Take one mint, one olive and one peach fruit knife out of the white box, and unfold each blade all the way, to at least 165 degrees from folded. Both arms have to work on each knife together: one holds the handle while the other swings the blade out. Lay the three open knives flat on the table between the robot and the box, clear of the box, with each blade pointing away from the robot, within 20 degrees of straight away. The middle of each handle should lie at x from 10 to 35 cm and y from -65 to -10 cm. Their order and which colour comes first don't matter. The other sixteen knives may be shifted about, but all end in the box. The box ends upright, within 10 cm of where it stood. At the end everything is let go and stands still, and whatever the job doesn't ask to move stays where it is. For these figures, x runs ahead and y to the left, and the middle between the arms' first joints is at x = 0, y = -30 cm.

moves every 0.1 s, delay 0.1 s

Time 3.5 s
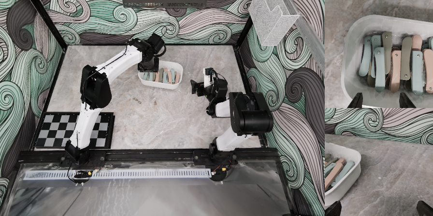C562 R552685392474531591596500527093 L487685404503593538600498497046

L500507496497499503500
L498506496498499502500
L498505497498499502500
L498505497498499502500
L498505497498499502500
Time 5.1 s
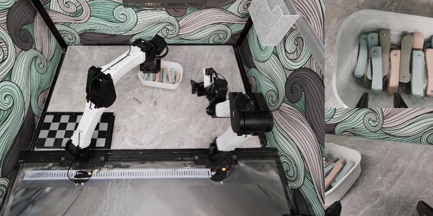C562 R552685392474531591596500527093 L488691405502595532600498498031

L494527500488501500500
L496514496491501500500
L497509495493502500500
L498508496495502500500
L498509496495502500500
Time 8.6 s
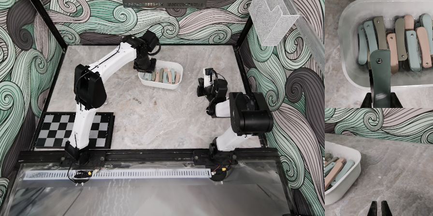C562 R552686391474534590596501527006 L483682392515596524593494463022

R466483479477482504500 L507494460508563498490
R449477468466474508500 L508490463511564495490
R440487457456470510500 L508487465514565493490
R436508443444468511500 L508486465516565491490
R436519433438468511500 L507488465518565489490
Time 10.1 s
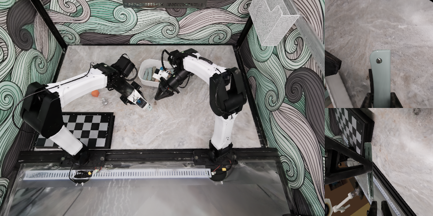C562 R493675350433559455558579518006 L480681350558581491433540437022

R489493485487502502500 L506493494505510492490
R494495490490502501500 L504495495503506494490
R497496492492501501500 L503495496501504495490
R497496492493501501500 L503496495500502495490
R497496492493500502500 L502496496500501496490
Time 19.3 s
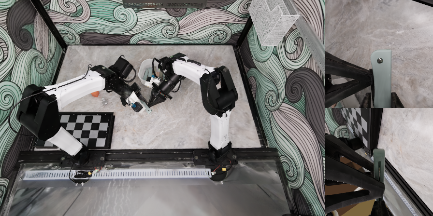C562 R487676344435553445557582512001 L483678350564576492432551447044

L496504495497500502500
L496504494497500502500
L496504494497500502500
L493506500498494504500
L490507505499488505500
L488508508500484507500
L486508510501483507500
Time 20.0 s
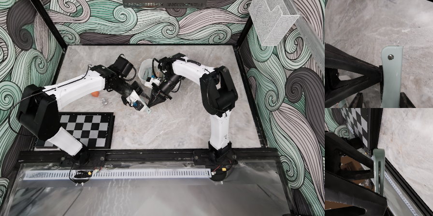C562 R487676344435553445556582512001 L482679351563577495435549441045

L487507511502484507500
L489506508502489506500
L489507508502489506500
L489507508502489506500
L488507508502488506500
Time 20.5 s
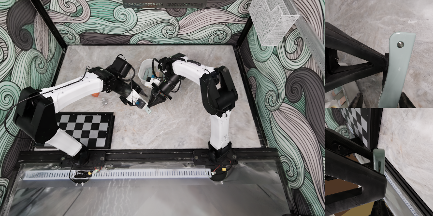C562 R487676344435553445556582512001 L480679354560580504442547433045

L488506508503488506500
L489506506502491505500
L491505503502493504500
L492505502502496504500
L493504500502497504500
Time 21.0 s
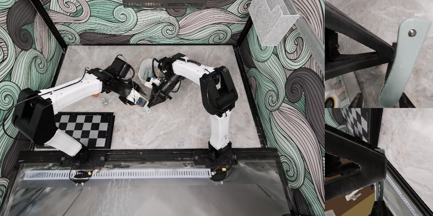C562 R487676344435553445556582513001 L479680356558581509446546429045

L493504500502497503500
L494503500501498503500
L495503499501498503500
L497502500
L498502499
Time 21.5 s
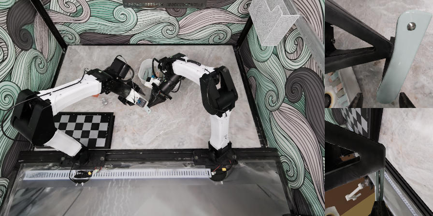C562 R487676344435553445556582513001 L477681356556582512447546429045

L498501499
L499501498
L500501498
L500501498
hold
L500500499500500500460
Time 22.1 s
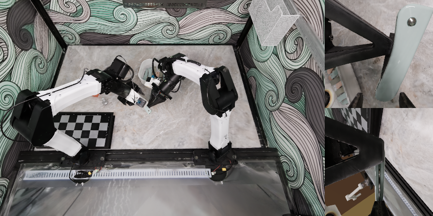C562 R487676344435553445556582513001 L477681356555583513447546429045

L500500500500500500460
L501499501500500500477
L502498502501501499481
R500500500502503500499 L500499500499497499481
R501499500504505501499 L497501498496493498481
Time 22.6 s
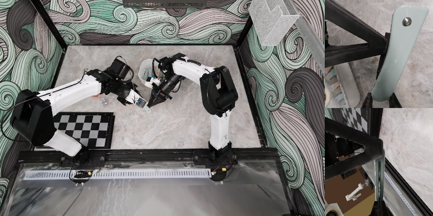C562 R487677344435553445556582512001 L476682356554583512447544427020

R502498500508510501499 L494504494491486497490
R503494502511514500499 L492504492488480496490
R503493504514517500499 L491504490485476495490
R502493506515518500499 L490505490484473495490
R501495508515519500499 L489507489482471496490
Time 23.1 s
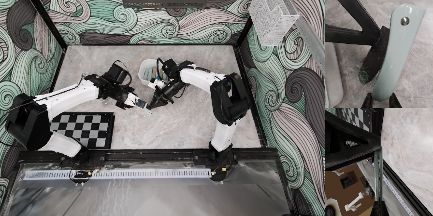C562 R489676342425555463555583511001 L473684349555583510468532411020

R500496508515520500499 L489508489482470497490
R500496508516520500499 L491508488481469498490
R500496509516520499499 L492508487481468498490
R499496510517520499499 L493507487480467498490
R499496510518520500500 L493506487480466498490
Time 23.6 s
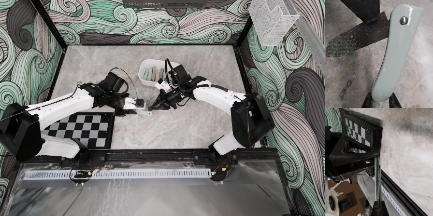C562 R490675341419557487556582509001 L471687340555583508499510401020

R500496510518521500500 L496505487480466498490
R501495510519521501500 L498503488480466498490
R501494510519521501500 L500501488480465497490
R501494510519521501500 L502499488480465497490
R501494509519521501500 L504498488480465497490
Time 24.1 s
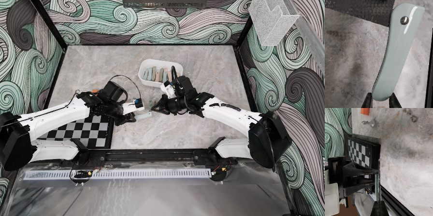C562 R491675340418556513557581509001 L470689332554584507529489405020

R501493509519521501500 L506496489480465496490
R502493509519521502500 L509494489480465496490
R503493508518521502500 L511492490481465495490
R504493508518521502500 L513490491481465495490
R505493508518521502500 L515489493482465495490
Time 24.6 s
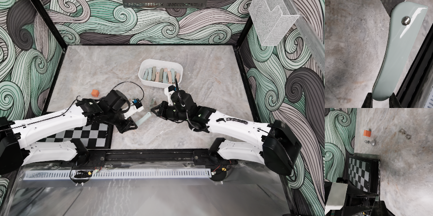C562 R491675339424549542558580511001 L473689322553585505562465429020

R505493508516519502500 L515488497485469495490
R506493509513518502500 L514488501488473495490
R507492510510514502500 L511488507494481495490
R507492510508510502500 L508489511498486496490
R506493510506508501500 L506490513501490498490
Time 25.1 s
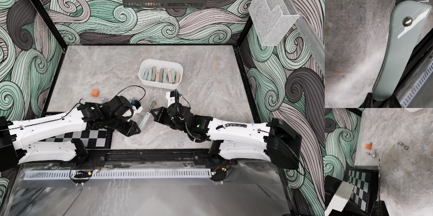C562 R491675339428544554559580513001 L476687318555583503573454449020

R506494508505506501500 L504492512502492499490
R505494508504506501500 L503492512502493499490
R505495507504506501500 L502493512503494499490
R505496506504505500500 L502494511503495500490
R505497505503504500500 L501496510503496500490
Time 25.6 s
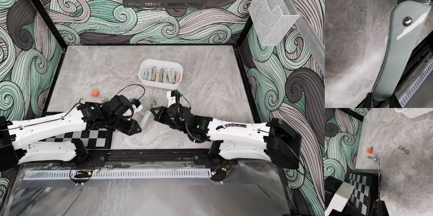C562 R491673340430541558558580513001 L477686319556583505574453452020

R504499503 L500497508503497500490
R503501501 L499500506
R502503500 L499501504
R501503499 L498501503
R501503499 L498502503
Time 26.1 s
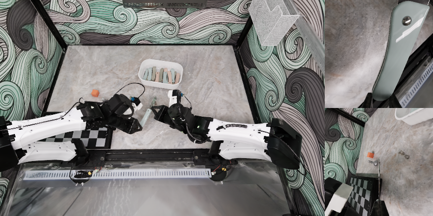C562 R492672341431539561558580513001 L477685320557582507574453452020

R501503499 L498502502
R501504499 L498502502
R501504499 L498502502
R500504498 L498502501
R500504498 L498502501
R500504498 L498502501
R500504498 L498502501
R503502497499499499540 L498502501
R505501495499499498540 L498502501
R512496500499500494529 L502504497496499502490
R513482508500500493505 L509505486491501502490
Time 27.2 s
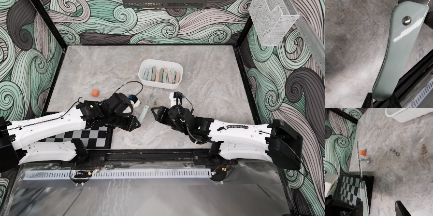C562 R496678339435548559565575511042 L475686325552584515580458457020

R514481531499500483500 L513513483483494508490
R512483550497500475500 L518516482478486512490
R510491563493497469500 L520520482476479516490
R510503563488493465500 L518524481476473519490
R512508562482491467500 L514527480478470522490
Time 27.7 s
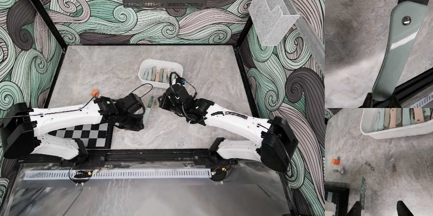C562 R505679359463574556590544500044 L480694324533594507594469485020

R512503562480490470500 L512528479480468524490
R512503564476489475500 L507528480484474522490
R515508562473489477500 L502528480486479520490
R516511556471491483500 L497524481489488515490
R516513549471492486500 L496521481490494512490
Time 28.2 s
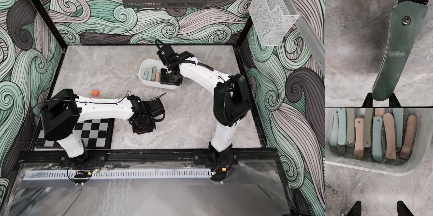C562 R511682388494596527600507499044 L484705323507600500597494522020

R512513533477495492500 L497512482491499507490
R509514520483497496500 L499507483492502504490
R506508503489498499500 L500503483492503502490
R499501501495499502500 L500502482492503502490
R494498504500500504500 L500502482492503502490
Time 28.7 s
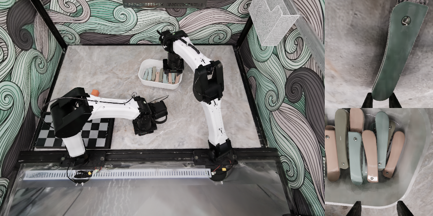C562 R517688397504600504600495503044 L484708323502600499597498526020

R492497509502501504500 L499503482492504502490
R491497512504501505500 L499503483493503501490
R491497513504501505500 L500502487494503500490
R492500512504501504500 L500501492496502500490
R494501510503501503500 L499501496
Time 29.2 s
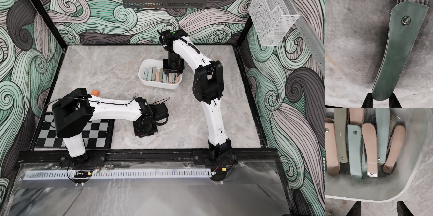C562 R516687397502600504600498503044 L484708319501600493597501524020

R496502507 L499501498
R498501504
R499500502
hold
hold
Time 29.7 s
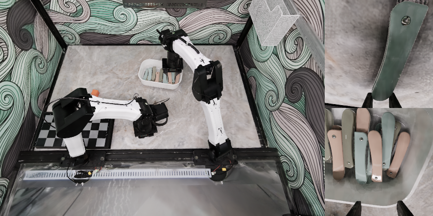C562 R515687399501600506600499503044 L484708319501600492597501523020

hold
hold
R499511502497499500482 L500500501500500500526
R498523504494497500482 L500500501500500500526
R498534504493496500491 L499486501500501498522
R500540501493495499500 L497473501499502495500
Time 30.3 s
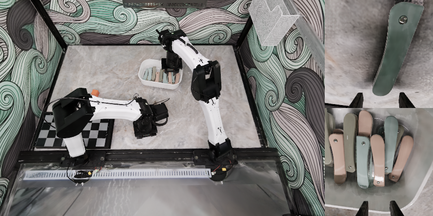C562 R514692401501600503600499504027 L484708319500600492597501522044

R501530499495496499500 L494455507495507486500
R500522499498497500500 L493440513492512476500
R500518498499497500500 L491437529486517469500
R501519497 L490442536481522467500
R501514498 L494447540482525462500
